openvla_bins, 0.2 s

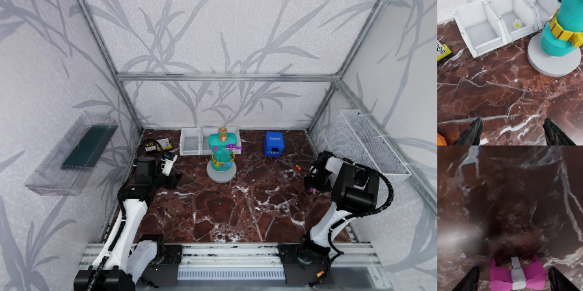R 500 235 932, 13 67 73, 98 4 -20, 66. L -198 123 795, 32 -12 94, 91 33 -26, 56. Camera 887, 1 -63 -77

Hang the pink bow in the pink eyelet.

128 128 128 128 128 128 189 128 128 128 128 128 128 158
